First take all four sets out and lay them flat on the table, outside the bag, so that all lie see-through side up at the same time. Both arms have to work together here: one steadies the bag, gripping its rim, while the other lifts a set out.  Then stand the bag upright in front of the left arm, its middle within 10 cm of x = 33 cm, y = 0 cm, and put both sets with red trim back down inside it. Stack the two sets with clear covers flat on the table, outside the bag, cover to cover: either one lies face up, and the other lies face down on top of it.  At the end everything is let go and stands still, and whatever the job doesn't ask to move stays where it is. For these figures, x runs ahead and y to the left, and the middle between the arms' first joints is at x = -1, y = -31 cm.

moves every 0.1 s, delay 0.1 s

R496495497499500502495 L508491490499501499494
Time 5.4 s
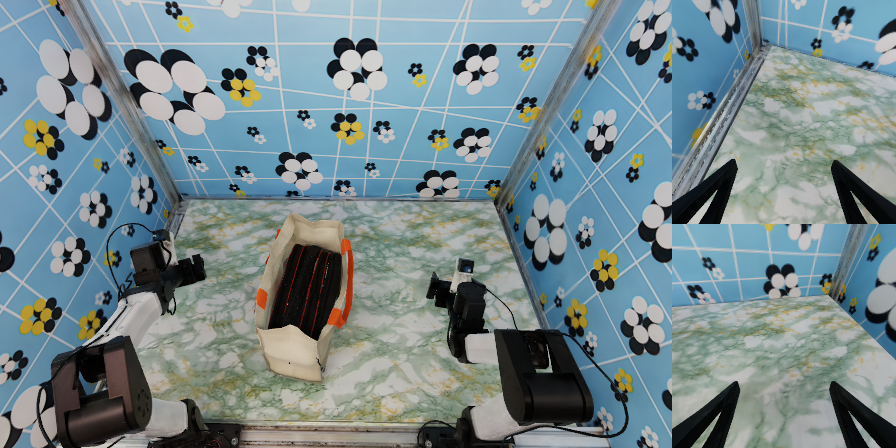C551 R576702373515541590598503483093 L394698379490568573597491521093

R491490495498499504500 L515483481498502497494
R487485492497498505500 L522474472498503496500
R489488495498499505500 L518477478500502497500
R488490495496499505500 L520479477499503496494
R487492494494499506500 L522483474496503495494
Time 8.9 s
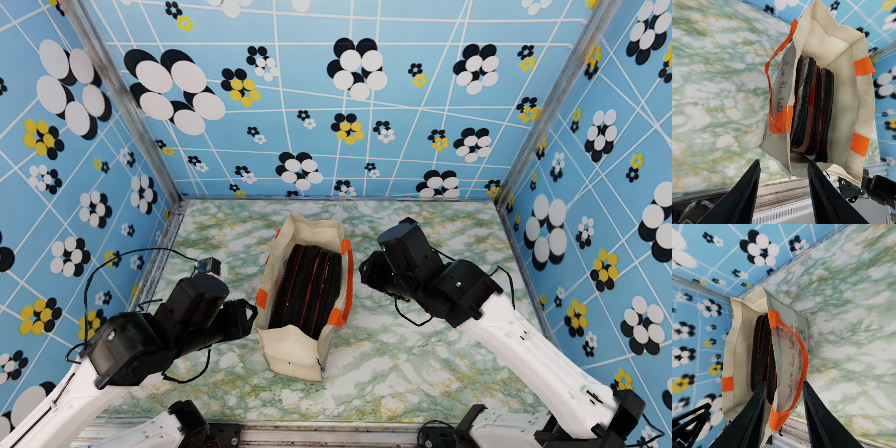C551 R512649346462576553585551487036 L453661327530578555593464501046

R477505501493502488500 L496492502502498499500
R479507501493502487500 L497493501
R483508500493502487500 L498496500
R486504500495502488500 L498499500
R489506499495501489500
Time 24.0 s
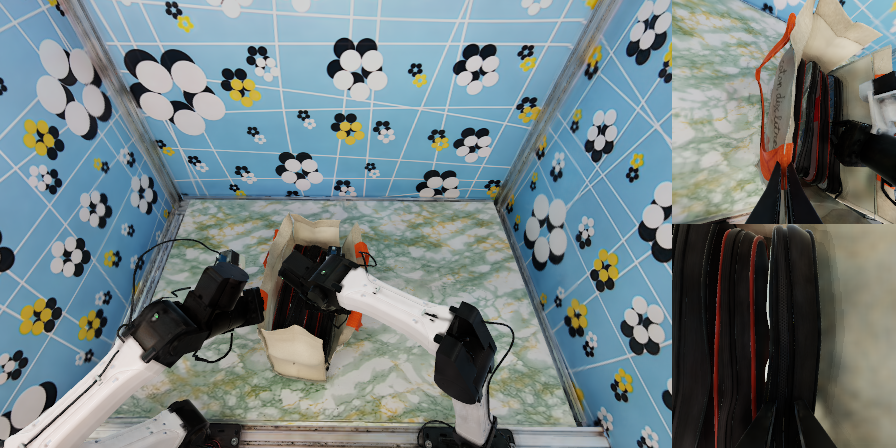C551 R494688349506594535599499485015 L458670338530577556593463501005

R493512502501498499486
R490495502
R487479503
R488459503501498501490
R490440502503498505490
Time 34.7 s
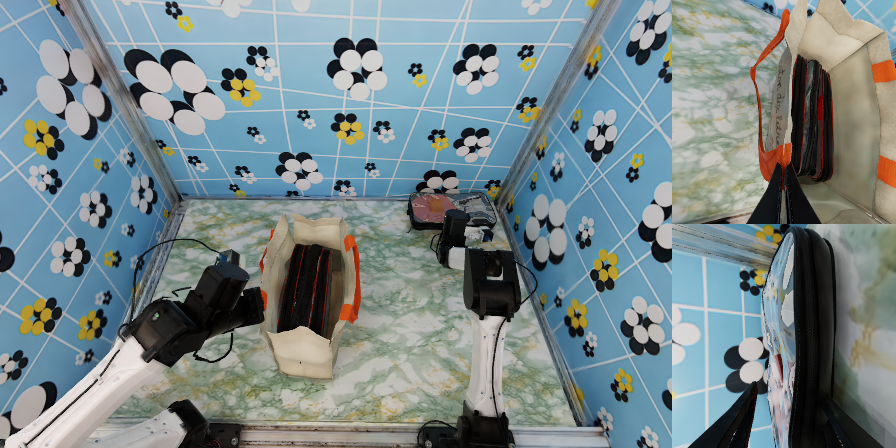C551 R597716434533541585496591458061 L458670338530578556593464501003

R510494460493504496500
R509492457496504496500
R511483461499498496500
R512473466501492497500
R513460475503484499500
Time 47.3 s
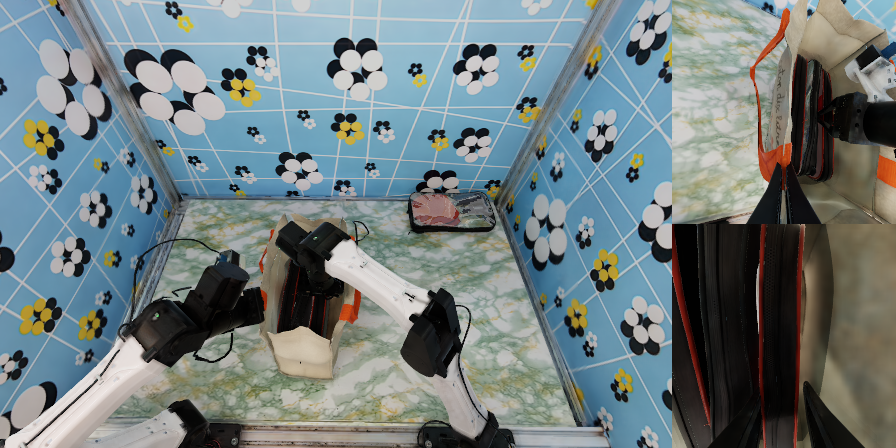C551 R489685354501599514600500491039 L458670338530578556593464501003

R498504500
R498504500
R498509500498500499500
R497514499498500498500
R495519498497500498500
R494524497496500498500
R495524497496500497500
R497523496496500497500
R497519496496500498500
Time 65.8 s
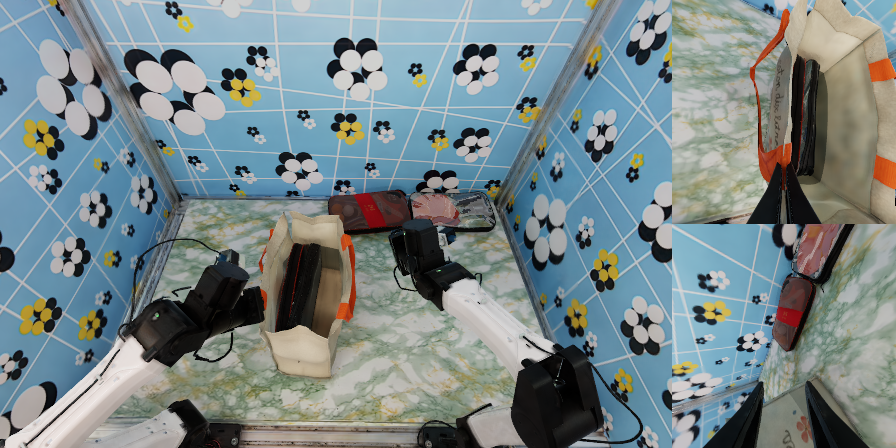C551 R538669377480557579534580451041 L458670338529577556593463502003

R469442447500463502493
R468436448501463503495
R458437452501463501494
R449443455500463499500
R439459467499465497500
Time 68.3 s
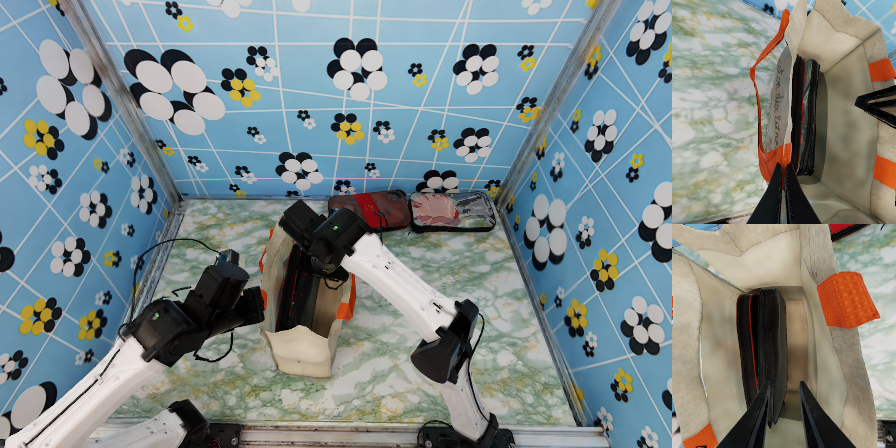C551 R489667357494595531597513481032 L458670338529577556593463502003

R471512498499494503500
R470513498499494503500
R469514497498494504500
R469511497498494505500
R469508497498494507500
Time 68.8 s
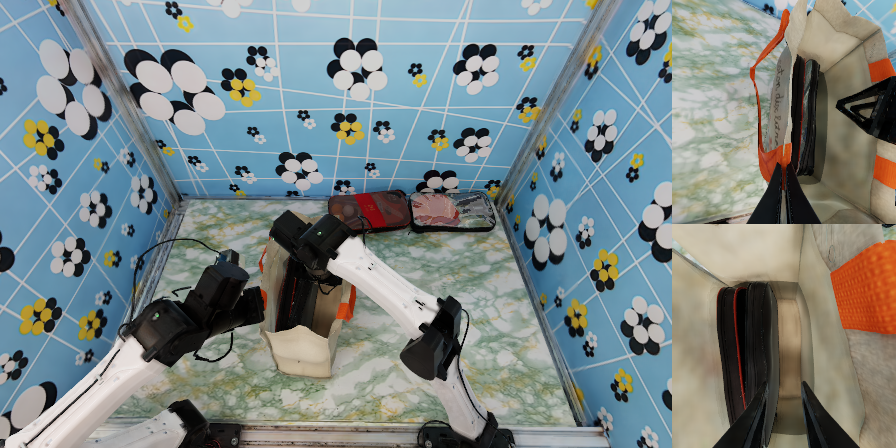C551 R488672357503595531598503482035 L458670338529577556593463502003

R470507497498495507500
R470508496498495507500
R469510496498495507500
R469508496498495508500
R470505496498495509500
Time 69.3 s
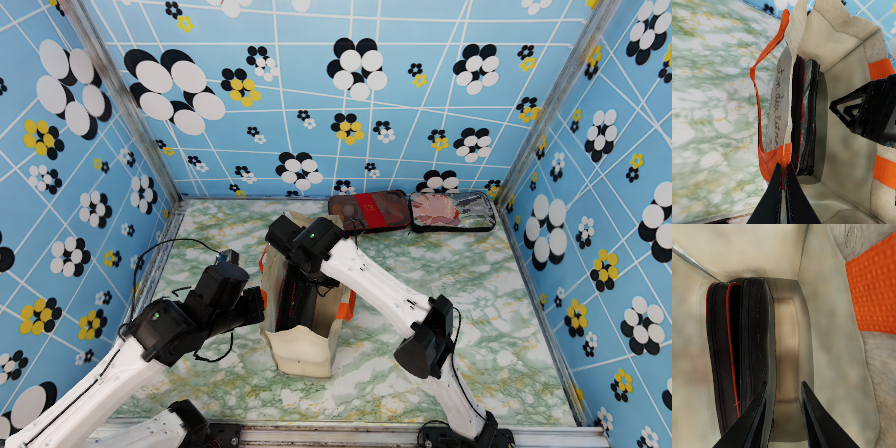C551 R488675358506595531598499483035 L458670338529577556593463502003

R470504496498495509500
R470503496498495510500
R470503496498495510500
R470502496498495511500
R472502496497496510500
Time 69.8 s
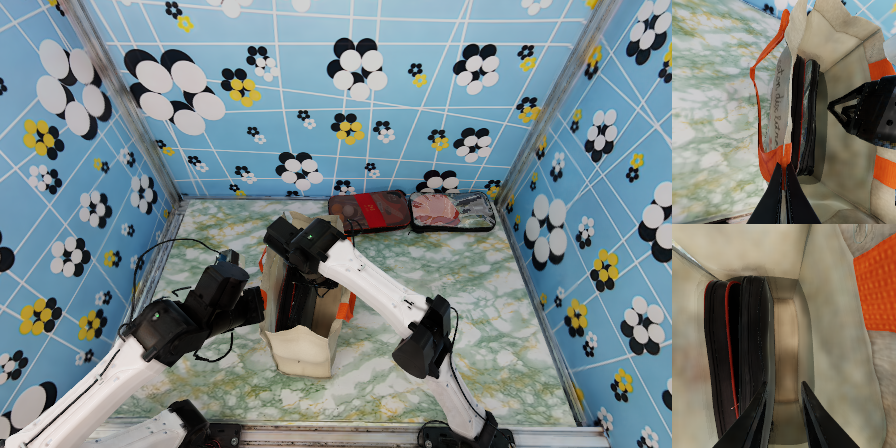C551 R486676357506595532599499484035 L458670338529577556593463502003

R477501496497496509500
R485501497497498507500
R493501496497498504500
R497501497
R500501498
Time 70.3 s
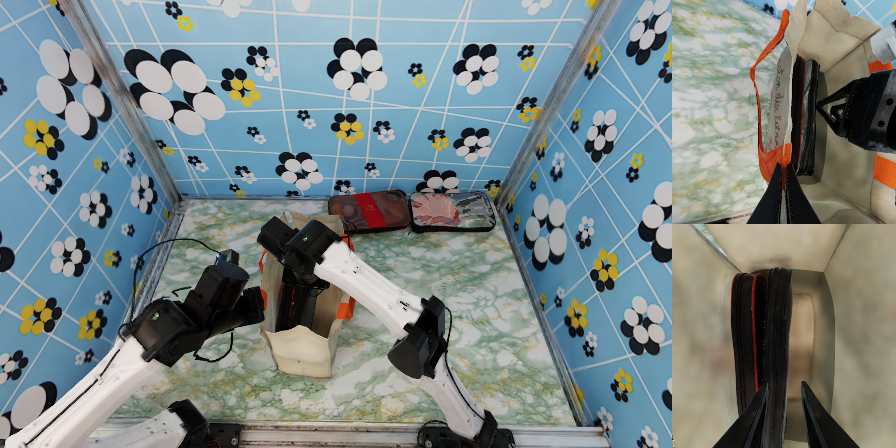C551 R481676357497595530599507487035 L458670338529577556593463502003

hold
R502500500
R503500500
R503500500
R503500500
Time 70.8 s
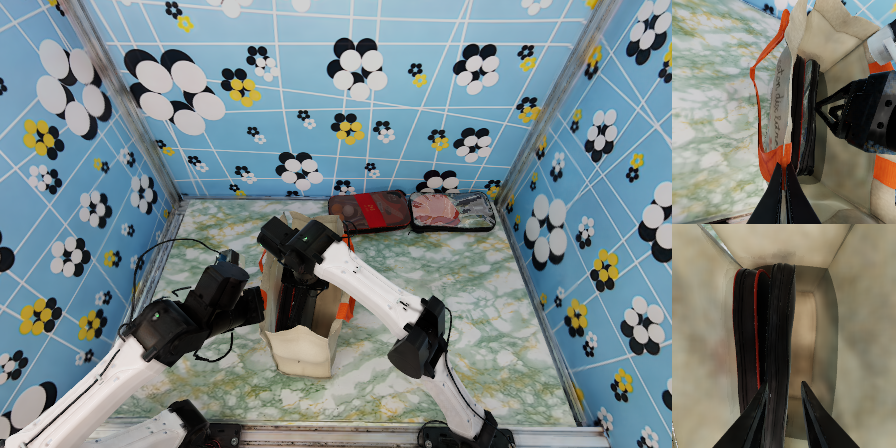C551 R480677356497596529599507487035 L458670338529577556593463502003

R502498501
R501497501
R501497501
R501497501
R500496500
R500496500
R499497500
R500498500
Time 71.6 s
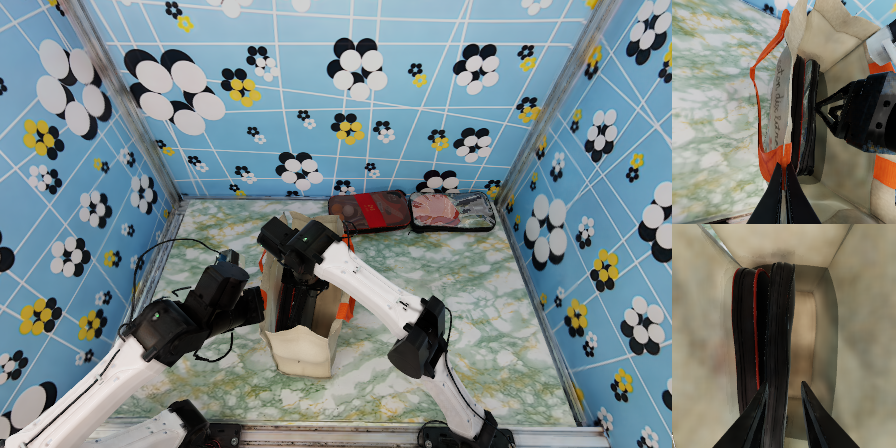C551 R480676356497596529599507487035 L458670338529577556593463502003

R500500500
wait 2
R497505500501500499500
R494510500501499498500
R495510500
R496511500
R497516502500500497500
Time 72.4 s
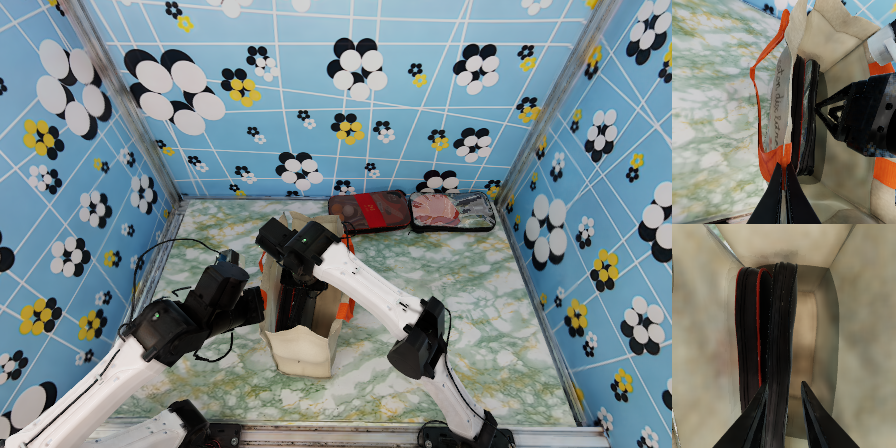C551 R480676356497596529599507488035 L458670338529577556593463502003

R498521502500500496500
R498520502500500497500
R497519502500500497500
R496515502
R496514503
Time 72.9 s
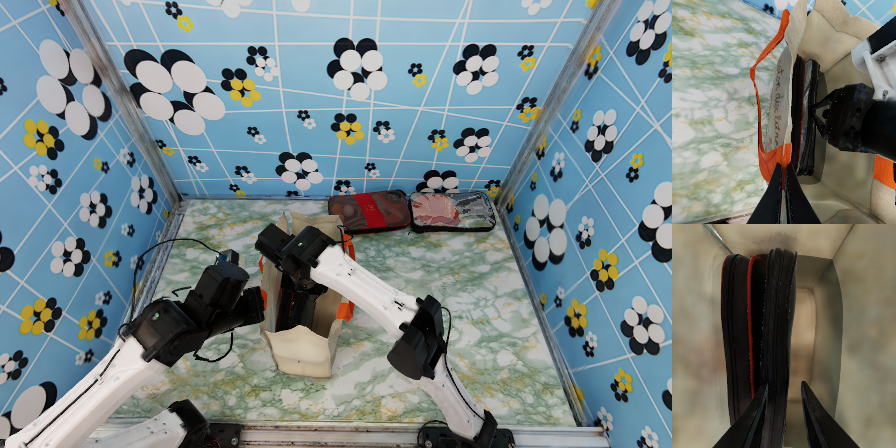C551 R480681356500596529599504488035 L458670338529577556593463502003

R497516501500500498500
R500516501
R503519501499500496500
R504520500499501495500
R504519500499501495500
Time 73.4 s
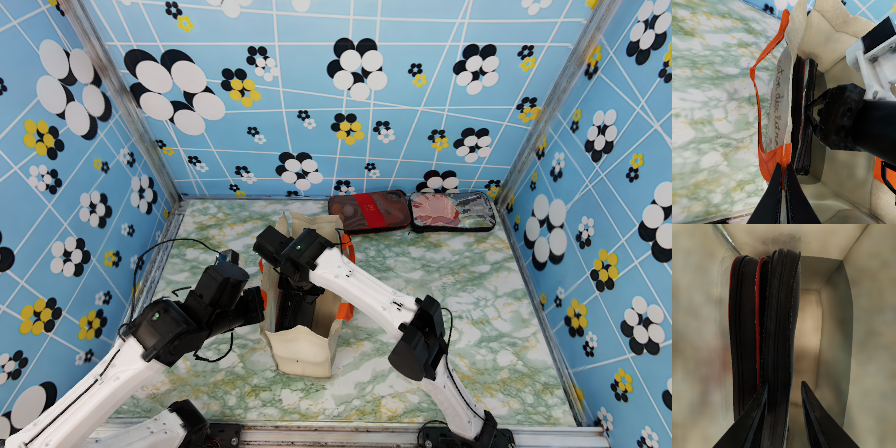C551 R478682356497595531599506489035 L458670338529577556593463502003

R505519500498501495500
R506519500498501495500
R508519500497501494500
R508519499497501494500
R508518498497501494500
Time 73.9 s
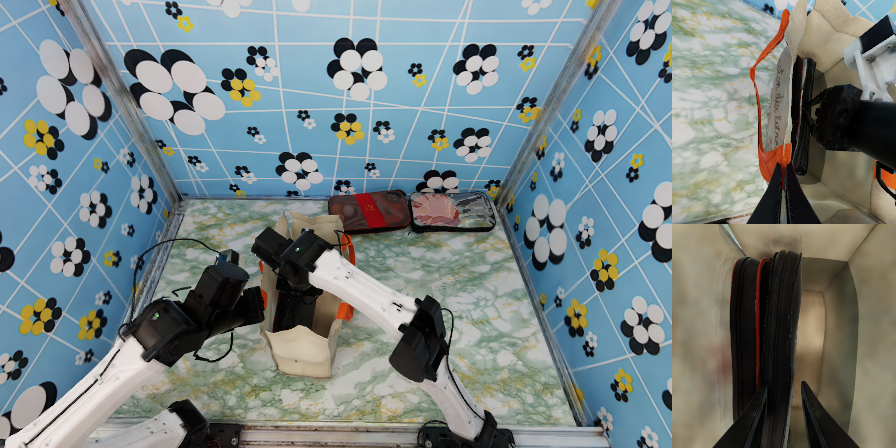C551 R477682357496595532599507489035 L458670338529577556593463502003

R508518498497500494500
R508517498496500494500
R508517497496501494500
R508517497496501494500
R508517497496501494500
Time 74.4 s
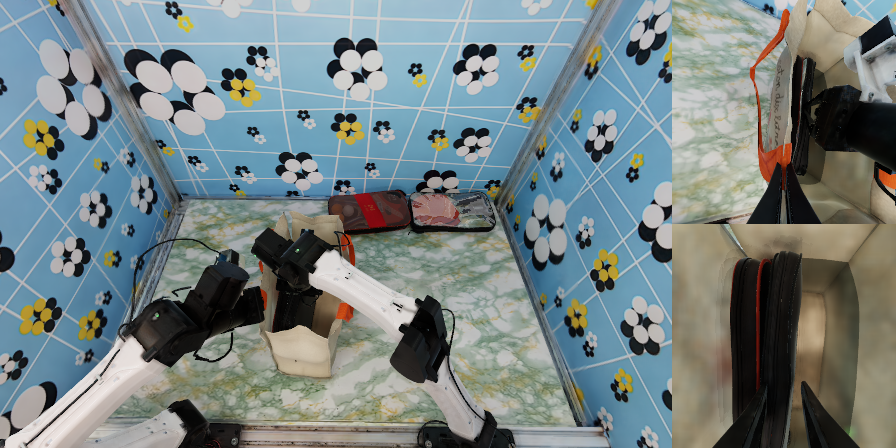C551 R476682357496594533599508489035 L458670338529577556593463502003

R508517497496500494500
R508517497496500494500
R508517497496501494500
R508517497496501494500
R508507497496501495500
R509497497496500497500
R509488497496500498500
R508479497496500501500
R504481498498500502500
R502485499498500503500
R501493499
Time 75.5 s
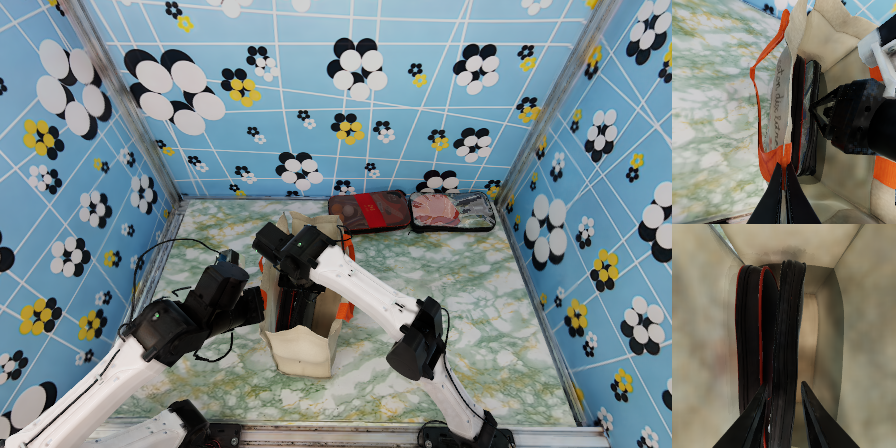C551 R479678356499595531599505489035 L458670338529577556593463502003

R499494500499500503500
R498495501499500503500
R497495501499500504500
R497495502500500503500
R497496502
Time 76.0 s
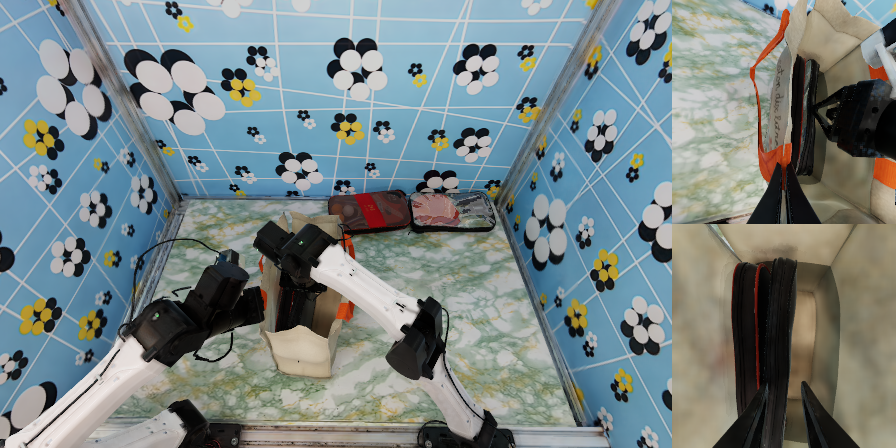C551 R480677356499596529599505488035 L458670338529577556593463502003

R497497501
hold
hold
hold
R500505500499500498500
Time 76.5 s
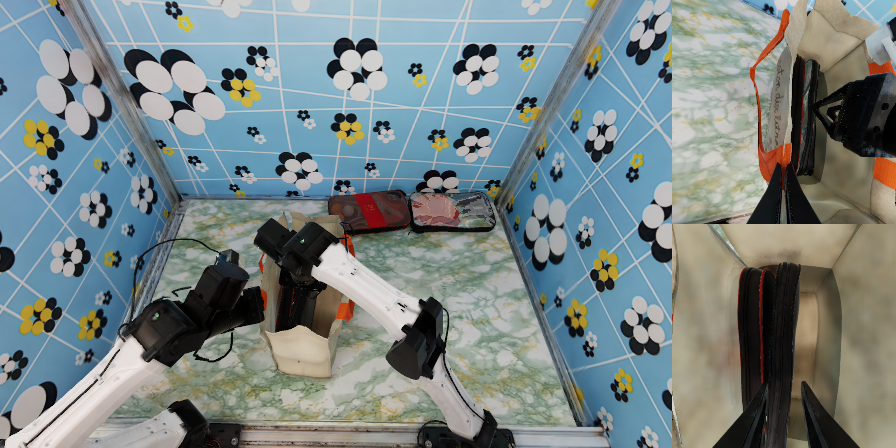C551 R479676356497595530599507488035 L458670338529577556593463502003

R500509500499500496500
R500507499500500496500
R501504499
R502504499
R503508500501500498500
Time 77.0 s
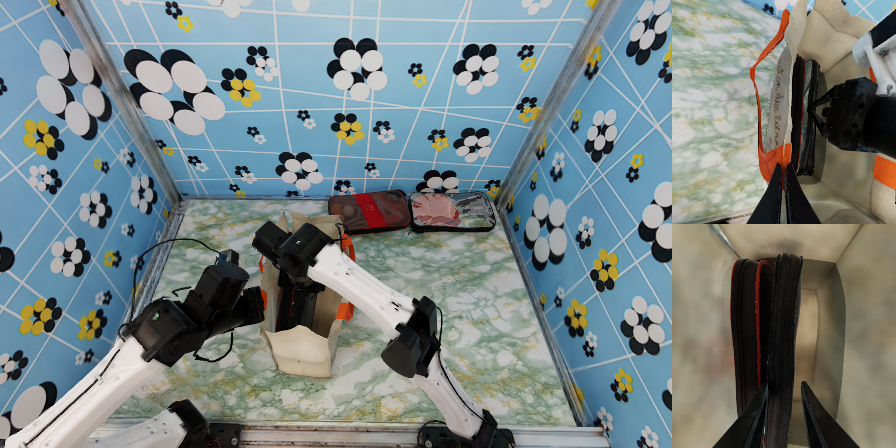C551 R479679356500596528599504488035 L458670338529577556593463502003

R503507500
R502503501
R500498502504500501500
R500499501504500500500
R500495502504500501500
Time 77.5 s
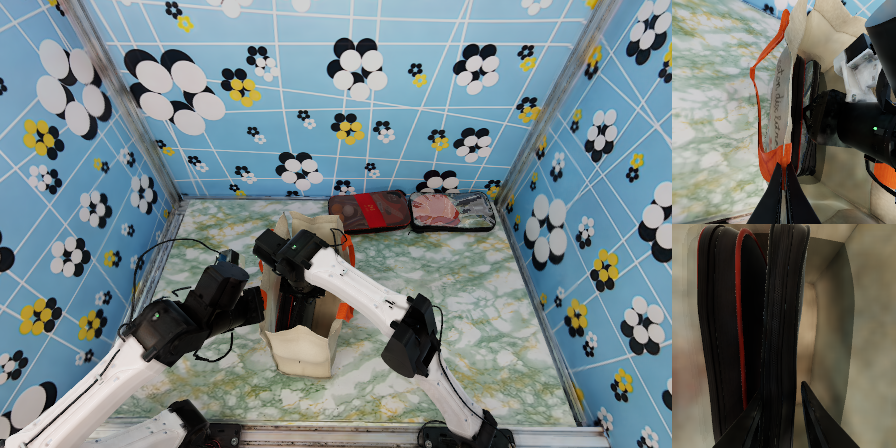C551 R479687356505597525599498488035 L458670338529577556593463502003

R501493503505500501500
R501496502505500500500
R502495501505500500500
R501490502505500501500
R501486501505500502500
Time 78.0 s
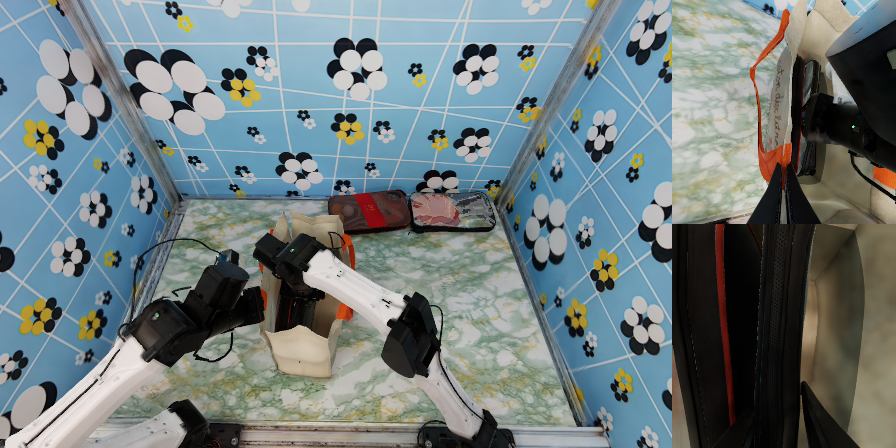C551 R479691356506597524599497488035 L458670338529577556593463502003

R501484501505500502500
R501484501505500502500
R501484501505500502500
R501486501504500502500
R500490500503500501500
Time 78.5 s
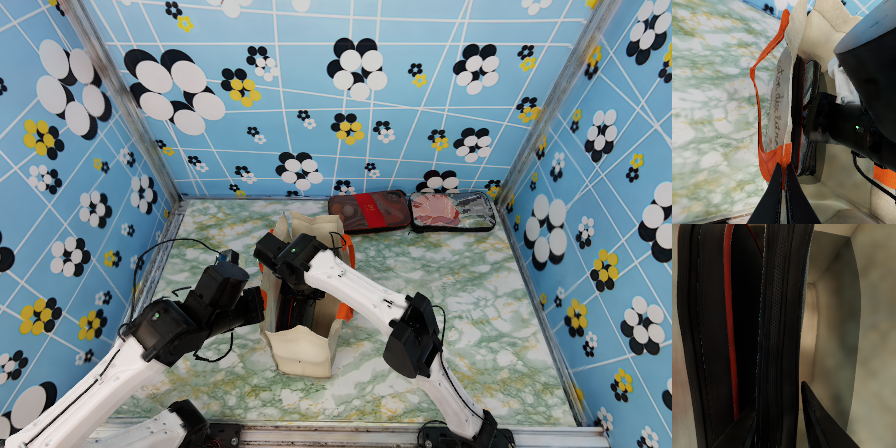C551 R480687357504596527599499488035 L458670338529577556593463502003

R500497499
R500502499
R500503499
R500502499
R500502499
R500502500
R500502500
R500502500
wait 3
R497506500500500499500
R495511500500500498500
R494516500
R493521500
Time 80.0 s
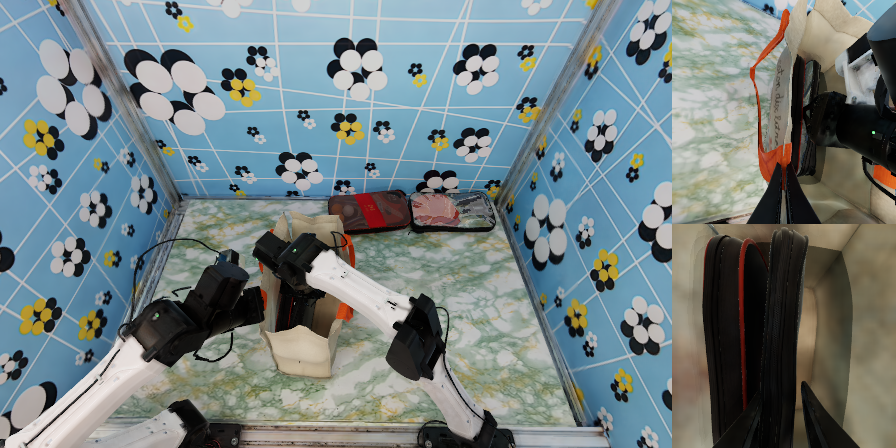C551 R479687356504596529599499489035 L458670338529577556593463502003

R495519501
R497516502
R498512502
R498511502
R499511501499501499465
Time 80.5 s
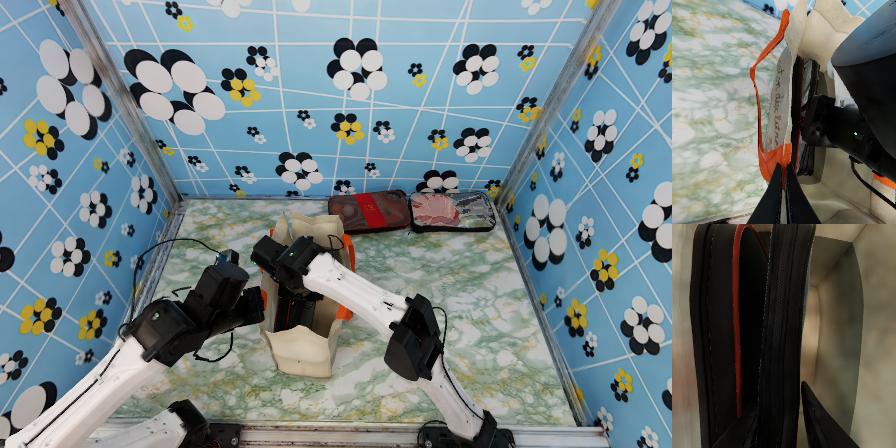C551 R478689356504595529599499489035 L458670338529577556593463502003

R499511501499501499465
R500510501499501498479
R500510500499500498481
R500510500499500498482
R501510500498500498483
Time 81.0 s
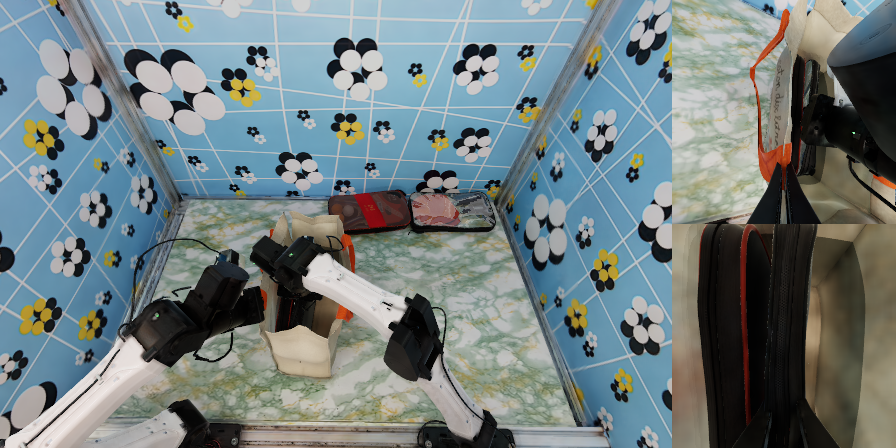C551 R478689356504595530599500488017 L458670338529577556593463502003

R501509500498499498483
R506493500499499500490
R510477500499499501490
R517459499499499504490
R520442497500499508490
R528422498501499515490
R523424499503500516490
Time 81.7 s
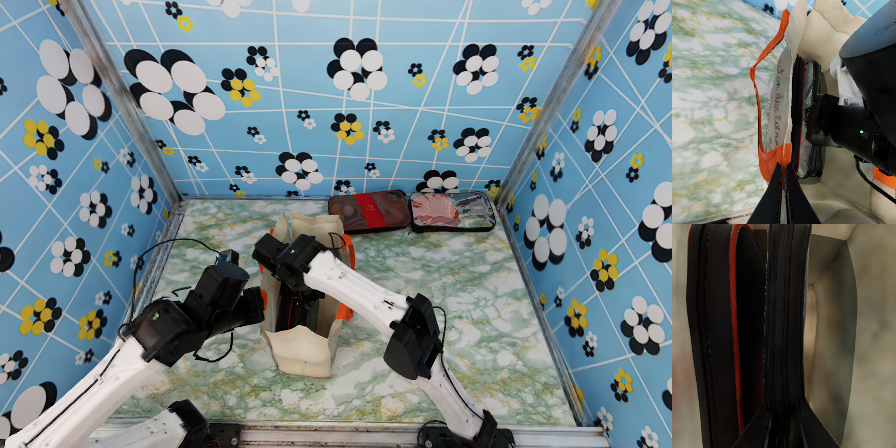C551 R481687356505597525599498488018 L458670338529577556593463502003

R516429498505500515490
R518421496507499519490
R523413497507499524490
R521419496507499522490
R517430498508500519490
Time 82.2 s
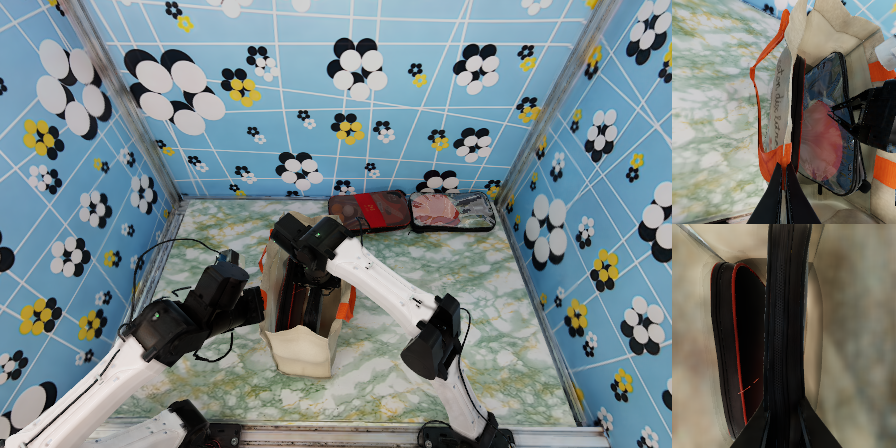C551 R489671356492597525598511487020 L458670338529577556593463502003

R518429496508499520490
R523423494507498525490
R520427494506498523490
R528413494509499527490
R518426494509499523490
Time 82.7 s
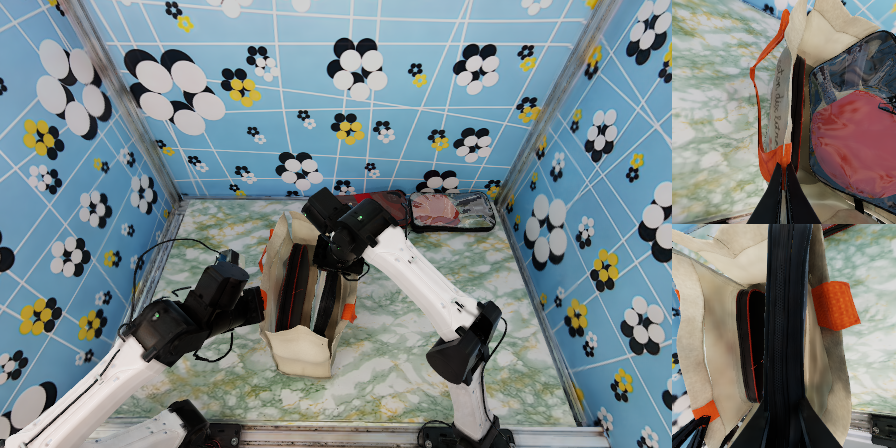C551 R496658357479594526596526485020 L458670338529577556593463502003

R522424491509499527490
R528419491510499531490
R523427491510499527490
R523434491512499528490
R518445492513498528490
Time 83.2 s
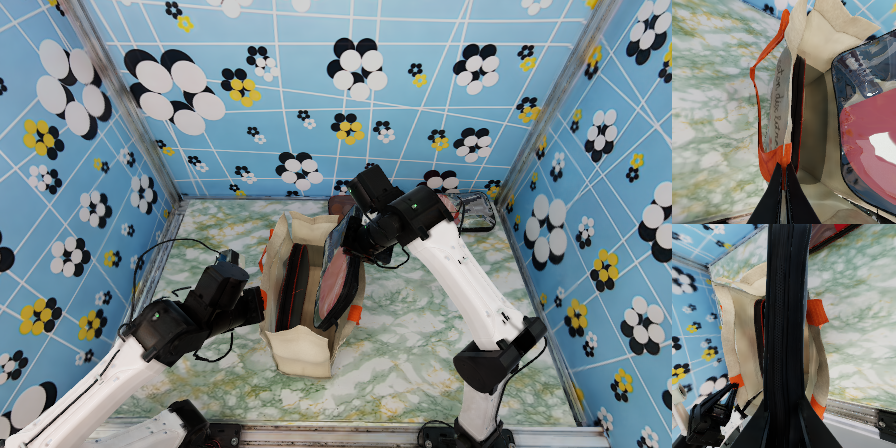C551 R506645356461588527588544483020 L458670338529577556593463502003

R521453493512498531490
R523450496514498534490
R525447497516499537490
R530447497517501537490
R536449500519506532490
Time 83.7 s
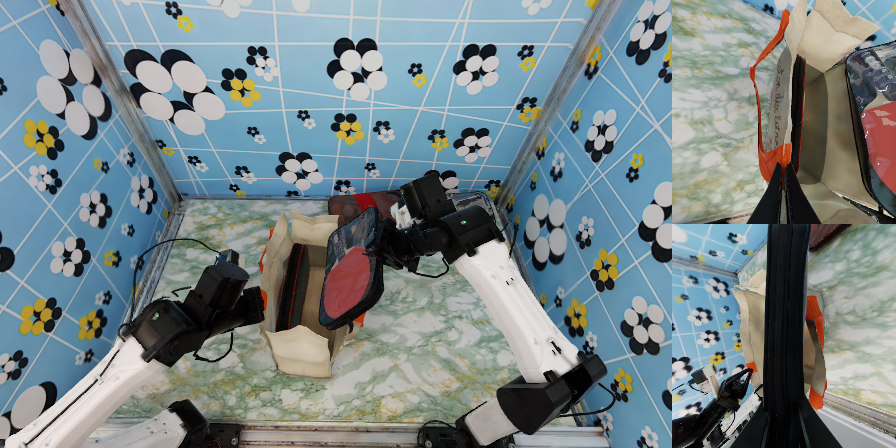C551 R518645354437572527570569480020 L458670338529577556593463502003

R541451504519511525490
R537454506518513519490
R541459510517518514490
R545464512516521510490
R544467512515521508490
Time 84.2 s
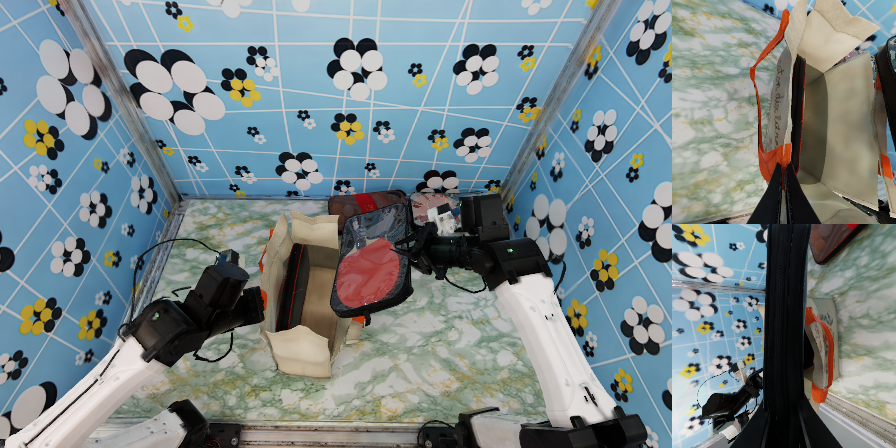C551 R531642354427555540551583478020 L458670338529577556593463502003

R548472514514523506490
R551480513511525505490
R540476508513519506490
R532467506519514506490
R529461507524512506490
